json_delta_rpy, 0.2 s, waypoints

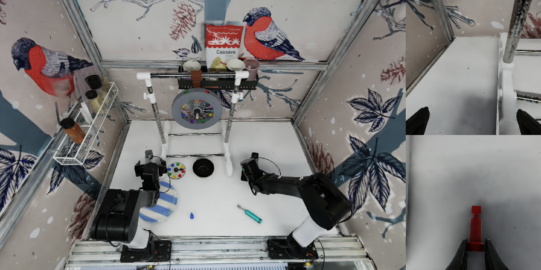R 360 -183 29, 68 -14 -72, -18 -98 3, 18. L 379 337 98, 89 28 -36, 25 -96 -12, 99. Camera -93 87 894, 63 -2 -77, -1 -100 1

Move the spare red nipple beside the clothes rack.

{"right": {"position": {"x": -19.5, "y": 20.4, "z": 16.8}, "rotation": {"roll": 1.8, "pitch": -4.1, "yaw": -9.3}, "grip": 0.00}}
